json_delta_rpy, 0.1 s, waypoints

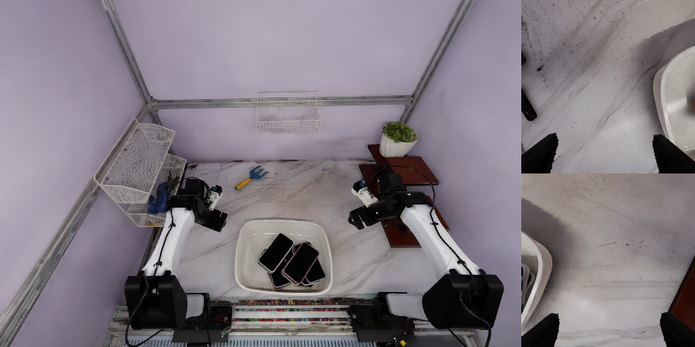R 297 -276 179, 37 17 -91, 42 -91 0, 89. L 292 280 170, 33 -14 -93, -38 -92 1, 89. Camera -130 83 911, 66 2 -75, 0 -100 -2

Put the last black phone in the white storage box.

{"right": {"position": {"x": 0.2, "y": 0.8, "z": 0.6}, "rotation": {"roll": 0.7, "pitch": 0.3, "yaw": -0.1}, "grip": 1.00}, "left": {"position": {"x": 8.2, "y": -4.8, "z": 10.1}, "rotation": {"roll": -0.8, "pitch": -3.1, "yaw": -1.5}}}
